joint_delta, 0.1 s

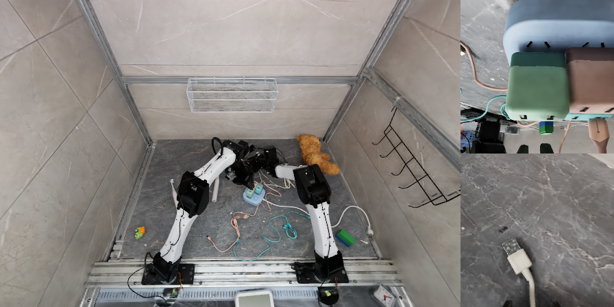R joints 18 137 88 14 -25 -17, 558 -49 23, 58 63 -52, 74 -67 0, 25. L joints -33 135 127 -80 36 -94, 332 -41 116, -31 -50 -81, 86 -51 -1, 10. Camera -121 67 886, 65 -1 -76, -1 -100 1

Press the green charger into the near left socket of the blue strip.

R500500500500500500499 L500495482520503503499
